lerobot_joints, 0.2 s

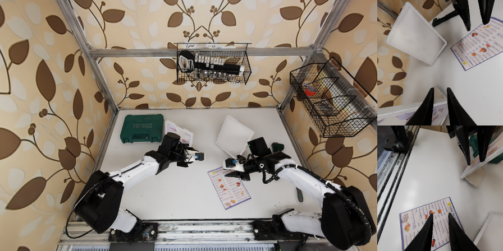R joints 19 74 42 -33 -43 -64, 218 -106 127, 7 75 -65, 99 1 13, 27. L joints -32 84 47 -4 25 63, 299 33 148, 35 -73 -58, -83 4 -55, 24. Camera -125 62 885, 63 0 -77, -1 -100 -1
{"right_j1.pos": 19.2, "right_j2.pos": 73.8, "right_j3.pos": 42.1, "right_j4.pos": -32.7, "right_j5.pos": -42.6, "right_j6.pos": -64.5, "right_grip.pos": 29, "left_j1.pos": -31.8, "left_j2.pos": 84.0, "left_j3.pos": 47.3, "left_j4.pos": -4.4, "left_j5.pos": 24.9, "left_j6.pos": 63.1, "left_grip.pos": 26}

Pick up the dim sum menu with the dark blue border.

{"right_j1.pos": 17.9, "right_j2.pos": 73.4, "right_j3.pos": 40.7, "right_j4.pos": -46.2, "right_j5.pos": -39.6, "right_j6.pos": -78.1, "right_grip.pos": 28, "left_j1.pos": -36.9, "left_j2.pos": 93.1, "left_j3.pos": 58.2, "left_j4.pos": -12.6, "left_j5.pos": 19.3, "left_j6.pos": 48.9, "left_grip.pos": 28}
